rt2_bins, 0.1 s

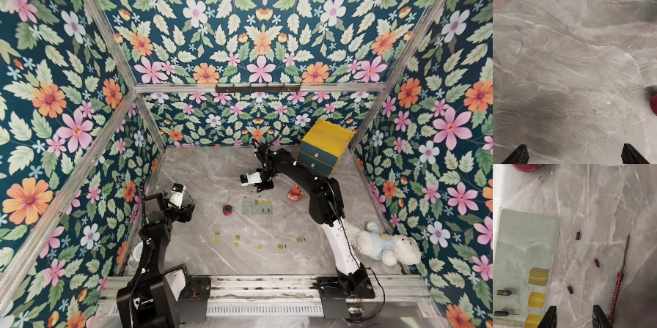R 400 11 84, -2 34 -94, 98 17 4, 27. L 294 329 125, 73 -20 -65, -26 -97 1, 70. Camera -113 62 906, 63 0 -78, 0 -100 -1

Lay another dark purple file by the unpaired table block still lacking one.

0 130 127 123 127 127 132 183 128 128 128 128 128 128 60
